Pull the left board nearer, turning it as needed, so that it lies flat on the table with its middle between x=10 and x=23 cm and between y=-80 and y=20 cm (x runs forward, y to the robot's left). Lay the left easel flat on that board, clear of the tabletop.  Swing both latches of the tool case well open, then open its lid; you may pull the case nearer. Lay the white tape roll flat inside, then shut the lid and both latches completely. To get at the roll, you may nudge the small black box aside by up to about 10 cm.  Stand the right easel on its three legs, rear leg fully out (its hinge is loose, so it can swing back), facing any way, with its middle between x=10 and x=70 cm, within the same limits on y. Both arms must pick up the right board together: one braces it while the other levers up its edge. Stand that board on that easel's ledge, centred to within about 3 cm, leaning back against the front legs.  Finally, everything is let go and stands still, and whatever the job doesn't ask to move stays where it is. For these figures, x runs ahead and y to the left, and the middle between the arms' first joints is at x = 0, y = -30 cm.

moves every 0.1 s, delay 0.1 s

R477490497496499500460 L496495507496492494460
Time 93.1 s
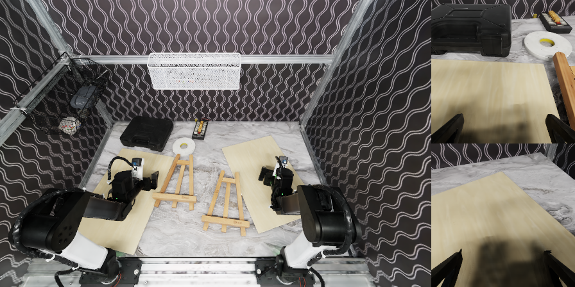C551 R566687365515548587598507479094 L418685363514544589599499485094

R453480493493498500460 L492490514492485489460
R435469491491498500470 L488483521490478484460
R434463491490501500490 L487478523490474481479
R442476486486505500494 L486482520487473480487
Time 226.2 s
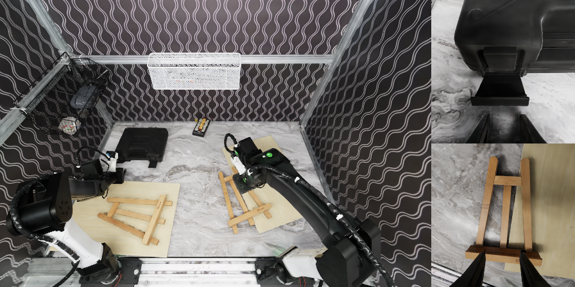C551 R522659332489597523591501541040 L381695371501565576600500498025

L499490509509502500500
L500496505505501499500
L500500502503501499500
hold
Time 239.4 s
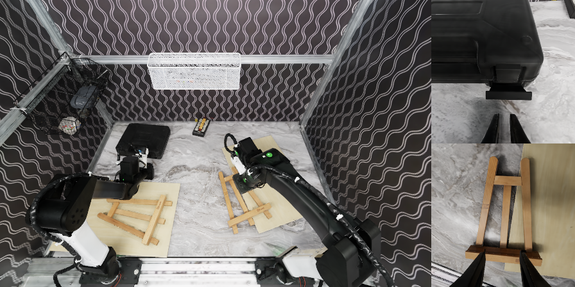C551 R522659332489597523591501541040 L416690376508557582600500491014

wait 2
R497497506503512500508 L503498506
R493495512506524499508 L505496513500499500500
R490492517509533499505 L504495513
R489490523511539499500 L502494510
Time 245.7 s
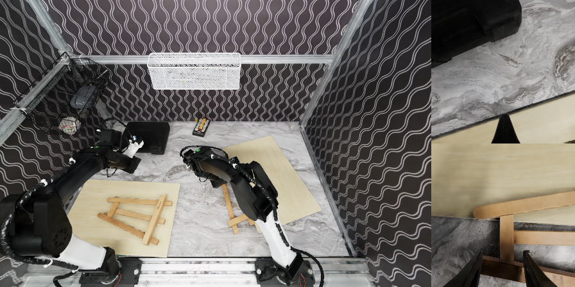C551 R510687355553580527536508407047 L411671361514589544590507458000

R519512508501500495500 L542473437514539505500
R520510505501500495500 L542479436513538506500
R517508503500500495500 L540485436512537506500
R513505502500500496500 L538490436511535507500
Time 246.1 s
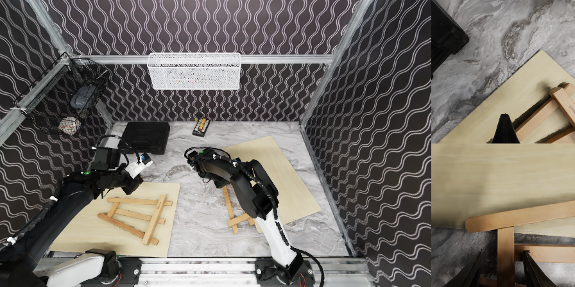C551 R513690357555579527536507407047 L424664340527583548567520428000

R509504501 L536493438512533507500
R509504501 L535496440512531507500
R509504501 L534499442513529507500
R509504501 L533499446514528507500
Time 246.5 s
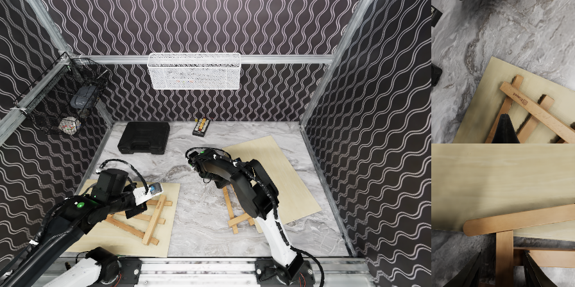C551 R514691357556578527537506407047 L438663319541580545534532411000

R508504501500500499460 L537501439512533505500
R506504500499501500460 L541502433510537503500
R502502501500501502479 L526501455506524501500
R499503499499501503490 L509499482504508500500
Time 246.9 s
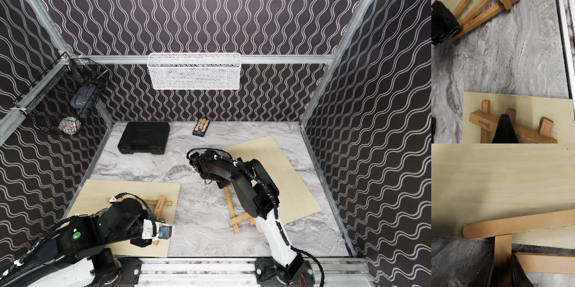C551 R516691357559576529538506408018 L453664296555578530489543410000

R500494499501501506490 L498495505503496498500
R500484499503501509490 L498495506502495498500
R499467497506500510490 L499495504502496498500
R495450498510499511490 L499495504502497498500
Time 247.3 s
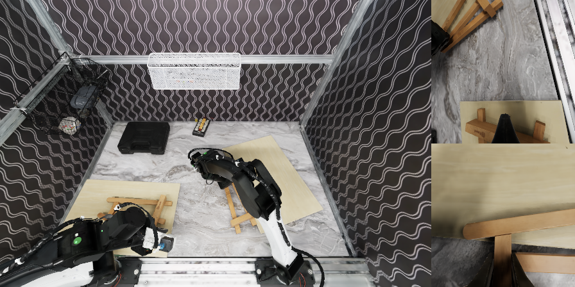C551 R518690356557577528538506408018 L454665293555578529484544412000

R488435500513497512490 L499495503501498497500
R485426500515494511490 L500495502
R483424498514489509490 L501497501
R479424495513484507490
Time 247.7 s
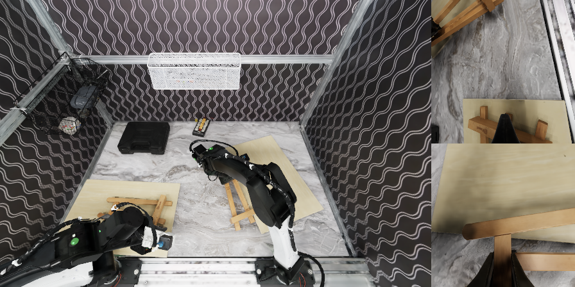C551 R516677357548579538537521409018 L453664294555577532487545412000

R478423493512480506490
R479422492513477506490
R476422491513475507490
R473424490513472508490
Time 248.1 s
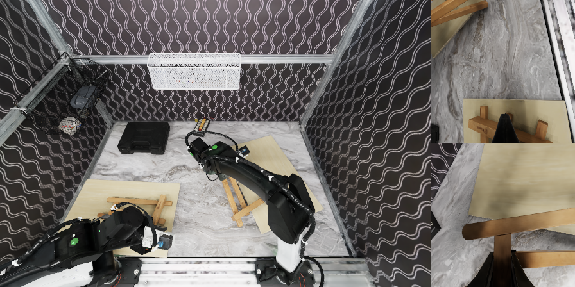C551 R510658356534578553549534420018 L453664294556577532488545412000

R470438485509469507490
R469451481507466505490
R467460478505465504490
R465462477505464505490
